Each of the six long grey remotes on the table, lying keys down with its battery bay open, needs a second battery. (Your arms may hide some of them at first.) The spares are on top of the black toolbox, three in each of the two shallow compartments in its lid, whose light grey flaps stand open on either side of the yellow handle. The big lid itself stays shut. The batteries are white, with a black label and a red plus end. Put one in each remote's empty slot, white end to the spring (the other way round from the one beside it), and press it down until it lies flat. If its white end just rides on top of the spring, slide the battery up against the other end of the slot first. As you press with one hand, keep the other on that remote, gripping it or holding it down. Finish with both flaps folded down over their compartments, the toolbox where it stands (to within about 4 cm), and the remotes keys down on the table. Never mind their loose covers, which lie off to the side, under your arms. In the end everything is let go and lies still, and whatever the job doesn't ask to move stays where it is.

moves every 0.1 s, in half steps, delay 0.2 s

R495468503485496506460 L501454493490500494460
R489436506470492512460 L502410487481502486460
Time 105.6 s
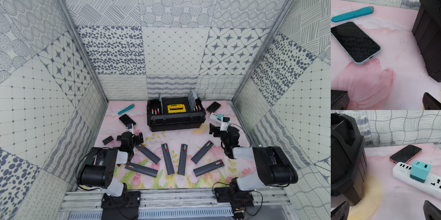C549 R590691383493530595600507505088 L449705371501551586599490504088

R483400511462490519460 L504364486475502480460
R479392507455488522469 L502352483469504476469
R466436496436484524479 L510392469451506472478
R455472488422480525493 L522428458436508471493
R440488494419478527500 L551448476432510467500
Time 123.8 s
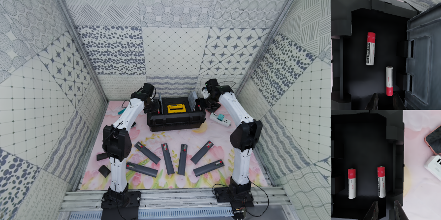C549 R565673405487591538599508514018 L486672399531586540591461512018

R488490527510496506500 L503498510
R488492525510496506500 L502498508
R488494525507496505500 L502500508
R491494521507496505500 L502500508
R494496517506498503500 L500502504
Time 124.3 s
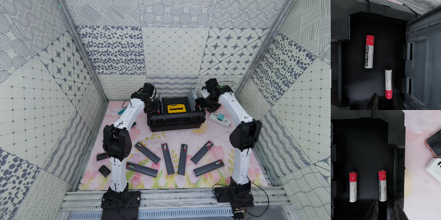C549 R564672407485590540598509515018 L487671399532585541591461511018

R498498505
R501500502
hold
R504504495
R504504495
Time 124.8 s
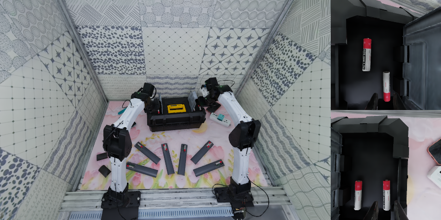C549 R563672409483589543598511516018 L487671400532585542591460510018

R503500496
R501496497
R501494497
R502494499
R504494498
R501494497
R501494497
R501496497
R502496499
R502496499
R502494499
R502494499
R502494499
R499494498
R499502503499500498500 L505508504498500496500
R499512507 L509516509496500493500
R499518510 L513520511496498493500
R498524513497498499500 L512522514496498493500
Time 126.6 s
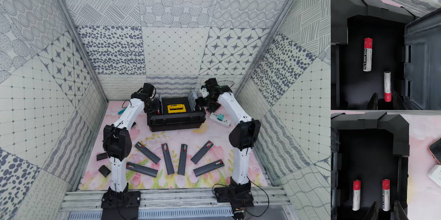C549 R563673409484589542598510516018 L487672400533585541591459510018

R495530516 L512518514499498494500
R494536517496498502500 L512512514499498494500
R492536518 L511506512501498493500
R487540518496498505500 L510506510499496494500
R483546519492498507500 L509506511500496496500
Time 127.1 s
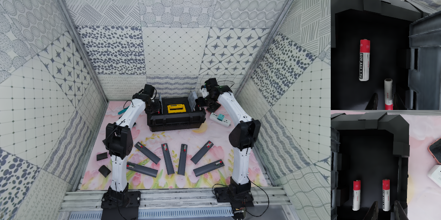C549 R563672409483589543598511516018 L488677402535585539590458511018

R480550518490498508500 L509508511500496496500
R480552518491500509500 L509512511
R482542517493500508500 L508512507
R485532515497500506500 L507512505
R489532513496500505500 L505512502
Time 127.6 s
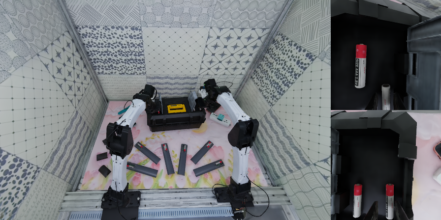C549 R561675410480589541598514517018 L489677403536584541589456510018

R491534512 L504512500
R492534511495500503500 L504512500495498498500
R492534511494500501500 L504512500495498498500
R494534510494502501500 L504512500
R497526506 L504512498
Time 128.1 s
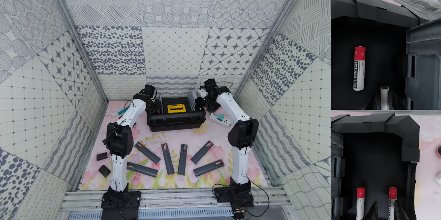C549 R560676411479589541597515518018 L490677404537583541589456511018

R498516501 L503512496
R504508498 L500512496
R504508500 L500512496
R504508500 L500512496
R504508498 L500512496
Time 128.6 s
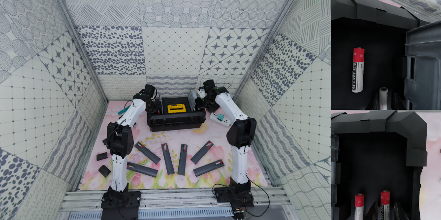C549 R560678412478589540597517517018 L490677404537583541588455511018

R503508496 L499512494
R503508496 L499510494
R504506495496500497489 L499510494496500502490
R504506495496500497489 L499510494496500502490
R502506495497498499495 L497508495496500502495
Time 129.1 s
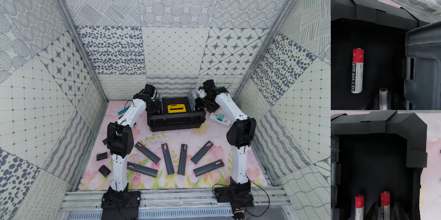C549 R560678412479589541597516516012 L490677404537583541588455511013

R499504494 L497506495
R499504494 L497506495
R499504494 L497506495
R510474497503500501500 L478480494502500499500
R518442499508500502500 L462456493506500499500
R531402490511496503500 L443422483503500501500
R541362487516494505500 L426386474501500502500
R542368456512476500500 L425374448503490505500
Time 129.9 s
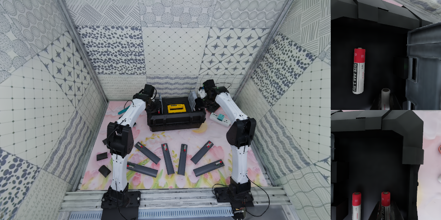C549 R562677411480590538598515516010 L488677404538584539588454513009

R537398418502460495500 L438378429509482509500
R527444383487446489500 L457412398509474513500
R521446365487438489500 L466416389515466515500
R519444364498434492500 L473416394524462514500
R521446365506432494500 L473420405529458516500
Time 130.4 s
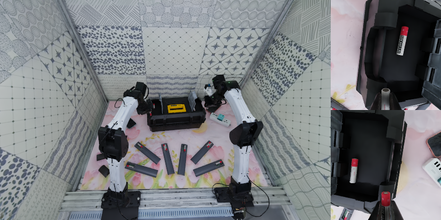C549 R571667396477594524592513536010 L475669385524592533589466529009

R522464369513428495500 L463438416529454516500
R522478378518424495500 L457454421528450517500
R520506386522422495500 L450480422526446518500
R520522400525420495500 L448498422523442517500
R521534406528418493500 L444516423521442518500
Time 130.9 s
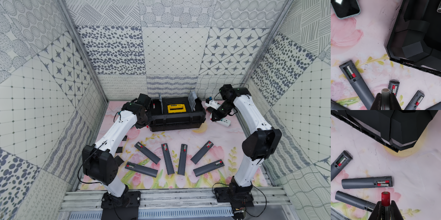C549 R577671370476597506574514566009 L471670364503593535586479547009

R522536415531418494500 L443524429521440518500
R523538417533418493500 L442530432520440516500
R526542419532418492500 L442534432520442516500
R529546420531418490500 L444538431520442516500
R529550420528418489500 L445540430520442516500
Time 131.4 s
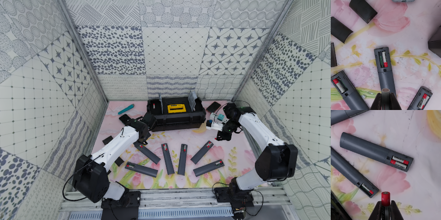C549 R583687343479598496531510594009 L460687343474593527567497574009

R529548425527422487500 L450538434519446514500
R527546433525428488500 L455536438519450514500
R522544453526436490500 L464534456520456512500
R519546469525442491500 L474536469519460510500
R514542488524452494500 L481534486516466507500
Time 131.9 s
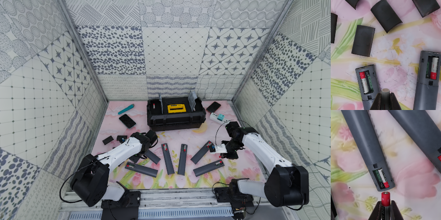C549 R587699325486599493493506600009 L452700328457589516545506589009

R509536500522458495500 L488534495515470506500
R506524511521466497500 L496522505517478502500
R504516516521472497500 L498514508518482499500
R503504519521482500500 L501502513517490498500
R501494518519488501500 L502494515515494498500
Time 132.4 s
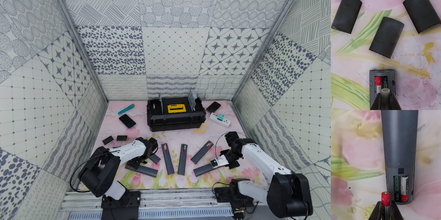C549 R590709319491599493469503595009 L449709323449586506528510595009

R499488519516494500500 L502488515515498498500
R498486517514496501500 L501486513512498498500
R499488514513498499500 L501486513512500498500
R499488514512498500500 L501486513512500498500
R500490512510498501500 L501486513512500498500
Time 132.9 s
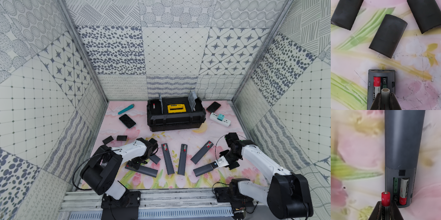C549 R590710320491600497466500594009 L449710323449586506526508596009

R499494507505498502500 L500488509511500499500
R498496505 L501492506506500499500
R499496503 L499496503
hold
hold
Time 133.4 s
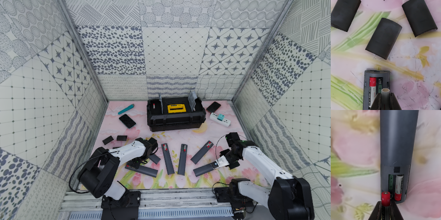C549 R590709321491600500464497593009 L449708325449586511525503597009

hold
hold
R491500509503500505500 L484498493495500512500
R485502518505498509500 L469498485492498523500
R485502518505498509500 L468498483490498524500
R487508514499500507500 L475506484488496520500
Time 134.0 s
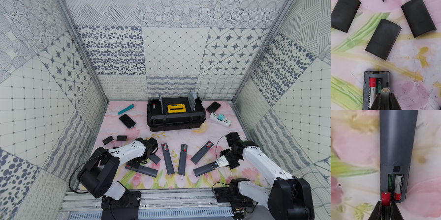C549 R590709322490599501464495593009 L448708325448584512525502597009

R490514508496502505500 L483510486488496516500
R494520506492502502500 L490516490489498513500
R496522505489504501500 L492520490490498510500
R495522503489504501500 L494520494490498508500
R495520503490506503500 L497522495491498505500
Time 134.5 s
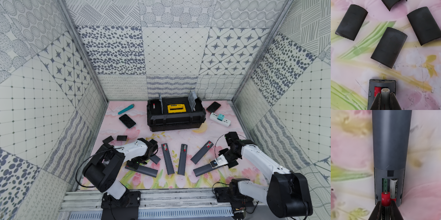C549 R589712323488599497464498593009 L445710324440580507524510597009

R495512503495506503500 L498518496492498502500
R492508502496504505500 L503514496
R491506500496504505500 L504510495
R486504496495504507500 L510510492495498496500
R483502494494504510500 L514510492495498491500
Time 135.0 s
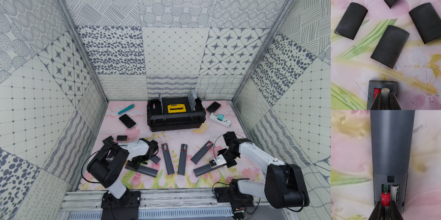C549 R588714323487599494465501594009 L445712324439579505523511597009

R485502494496504509500 L512510493495498491500
R488502495495504507500 L512508493495498491500
R493502495496504505500 L508506493494498494500
R494502494495504503500 L508506493494498494500
R495504496 L506506494495498496500
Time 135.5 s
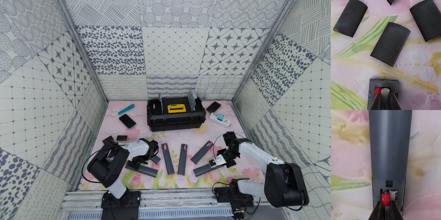C549 R587714323484599494465500594009 L446712324441580505523511597009

R495504496 L506504494495500496500
R495502496 L506504494
L503502496
L503502496
hold
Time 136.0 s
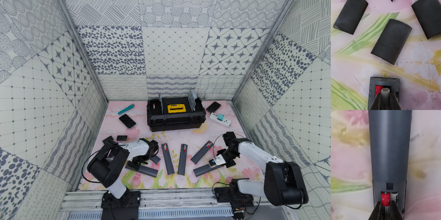C549 R586714323483598492467501594009 L447713323442582503522512597009

hold
hold
hold
R502498499500498500509 L500498500500500500510
R502496499500498500509 L500496500500500500510
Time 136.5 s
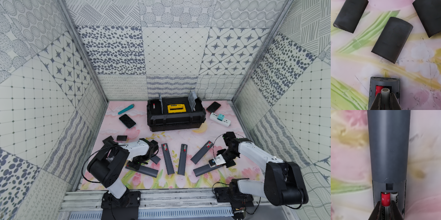C549 R586714323483598492467502594009 L447713323443582503523512597009

R500494500500498500507 L500494500500500500507
R500492500 L500492500
R495456512498506501500 L505452513500506500500
R493420524497514504500 L511412524502512499500
R482400558493538508500 L525388557504528495500
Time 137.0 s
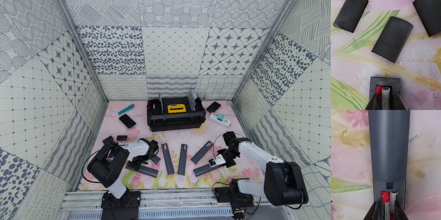C549 R586710324482598492468502595018 L448711324443582503524512596018

R472404573487558514500 L533384576504542495500
R464418579476574518500 L531392586502554499500
R462422580473582522500 L532396592503560501500
R460420584473586522500 L533394596504562500500
R460416586474590523500 L535390602506562499500
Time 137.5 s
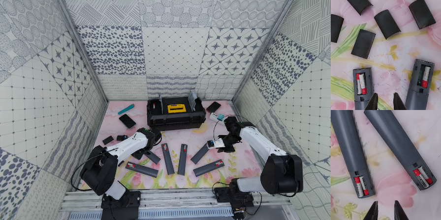C549 R581693342473596496498504600018 L456692338453586520546505589018

R459416587472592524500 L536390606508562498500
R460418588472592524500 L535394609508562498500
R459418591472592524500 L539406613507562496500
R457418592472592524500 L547420623506564494500
R457426599475592525500 L549446635505566493500
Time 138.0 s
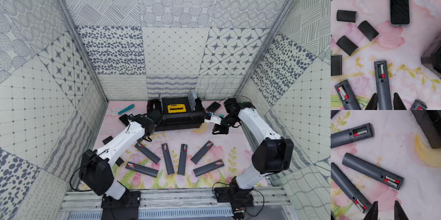C549 R574673365459591506553519583018 L465668359470586541578497563018

R451436607476590527500 L552462647506568490500
R446462614481590528500 L550484657505568488500
R443482625487592530500 L552494665507568484500
R447504623492584527500 L552504656507562484500
R449512626499574523500 L550508644509554484500
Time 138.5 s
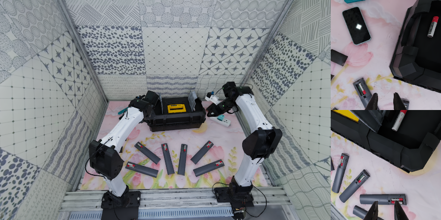C549 R567664384453587518582535545018 L472664381490588546594493534018

R455518614507556517500 L544512617511542487500
R464522600510542510500 L537516596512530489500
R472522582513528507500 L527516574511518491500
R477520570514518501500 L521514566514510492500
R482516558515510498500 L514508559514504492500
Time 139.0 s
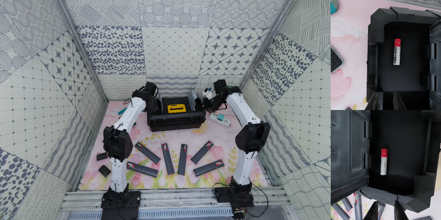C549 R559670400453583529588546513018 L479671399507590543599488509018

R483514548515506498500 L510504556515502494500
R488506541515504498500 L505498550515500494500
R492500534515502498500 L503492546515500494500
R494500531514502497500 L500490541515498494500
R494502526511500496500 L499488539513498495500
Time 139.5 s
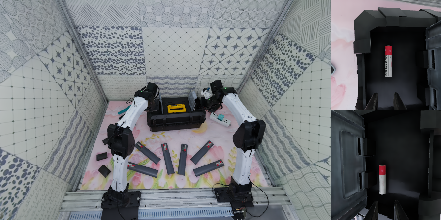C549 R557672403453582532588546510018 L481673402509590543599487506018

R496502525511500496500 L499488539513498495500
R496502525511500496500 L498490538513498495500
R495500523510500497500 L498494533511498496500
R496500518508500498500 L499496523510498497500
R497498511506500499500 L502496515
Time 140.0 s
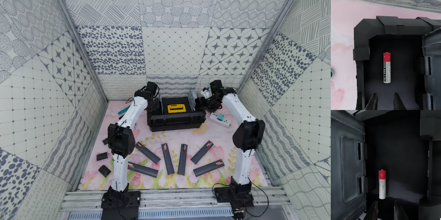C549 R557672405454582534589545511018 L481672405510588547599485507018

R499494507 L503498505
R501494502
R501496497 L501504497
R501496497 L500504496
R501498497 L499506494
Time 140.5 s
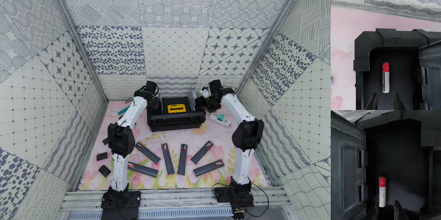C549 R556673407455581536589544512018 L481671407511586550598484506018

R501498497 L499506494
R501498497 L499506494
R501498497
R501498497
L501496497
L501496497
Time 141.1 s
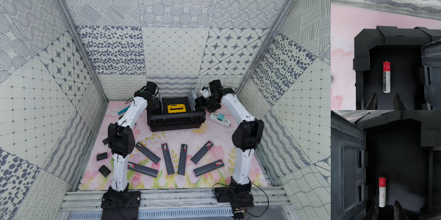C549 R556673407454581536589544512018 L481672407510587549599484507018

L501496497
L499496498
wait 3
R491506500497498506500 L502504504
R483514502495498512500 L505512509
R483514502494498510500 L505512509
R483520507494500510500 L505518513
R485526510492500511500 L507524517
R483532511492500511500 L506528519
R483538514490502510500 L507534521498502501500
R486536512491502509500 L506532519
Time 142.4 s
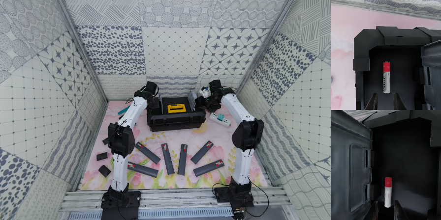C549 R554673407449579535586549514018 L481673408511586549599484506018

R486536512491502509500 L506530519
R486534512491502509500 L505522522
R484536513490502510500 L506518524
R488536511490502508500 L505514522
R491530509492502507500 L504510520
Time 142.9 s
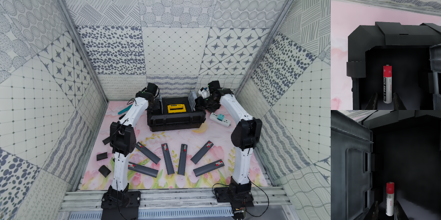C549 R552675408446578533584553512018 L481678409510588547599485507018

R493522508496502505500 L504510516
R493518508496502505500 L504510516
R494520506495502503500 L504510516
R496520505495500503500 L504510516
R496518505 L502510512
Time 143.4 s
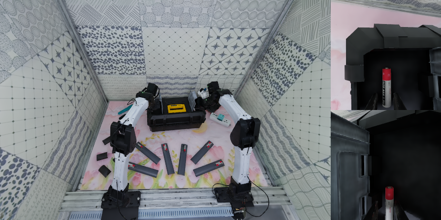C549 R552676408446577532583554511018 L482678409510587548599485506018

R497516504 L499510507
R501512502 L499510503
R500512500 L499510503
R500512500 L498510501
R502512499 L497508499
